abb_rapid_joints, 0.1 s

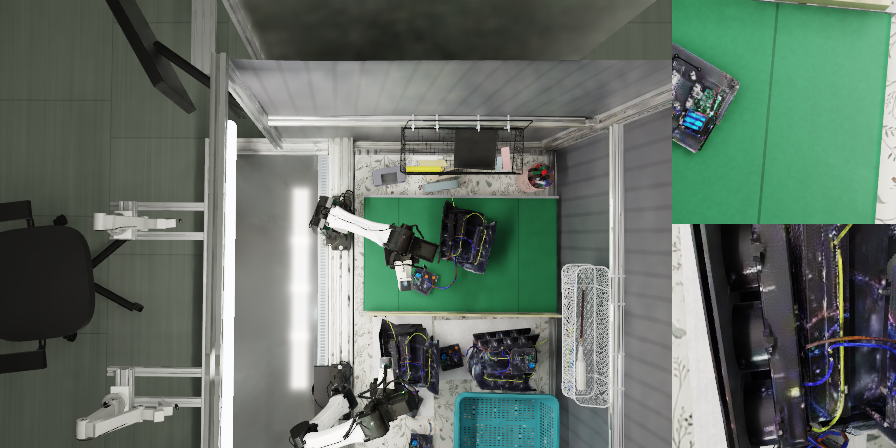R joints 24 60 74 -84 -8 -65, 163 -200 254, 23 28 -93, 97 1 25, 41. L joints -20 75 84 -88 24 63, 189 163 259, 2 -44 -90, -100 -7 2, 24. Camera 19 247 1993, -2 3 -100, 100 0 -2
T_ROB_R: MoveAbsJ [23.8,59.6,74.2,-84.3,-8.2,-65.1], vmax, fine, tool0;
T_ROB_R: g_MoveTo 40.9;
T_ROB_L: MoveAbsJ [-20.3,75.0,83.5,-87.9,24.2,62.9], vmax, fine, tool0;
T_ROB_L: g_MoveTo 23.5;

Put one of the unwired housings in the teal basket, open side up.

T_ROB_R: MoveAbsJ [20.3,56.3,74.5,-87.4,-9.6,-70.7], vmax, fine, tool0;
T_ROB_R: g_MoveTo 41.9;
T_ROB_L: MoveAbsJ [-21.8,73.7,84.3,-88.5,22.4,60.2], vmax, fine, tool0;
